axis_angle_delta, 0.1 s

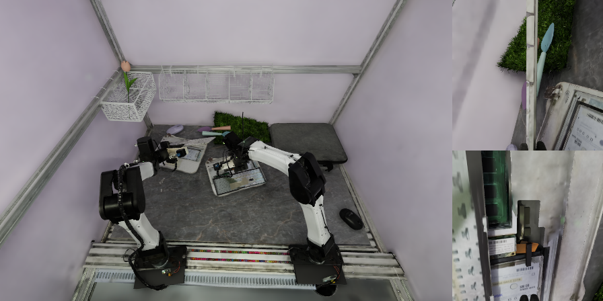R 390 -6 85, 34 10 -93, 89 28 36, 0. L 453 253 162, 70 -65 -30, -54 -21 -82, 4. Camera -139 49 858, 63 -1 -78, -2 -100 0

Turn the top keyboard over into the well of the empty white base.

right position: 0.2 0.1 0.1; rotation: 0.63 0.09 -0.77 0.7
left position: 3.1 4.4 -5.3; rotation: 0.94 -0.31 -0.11 18.6; gripper: 0.0
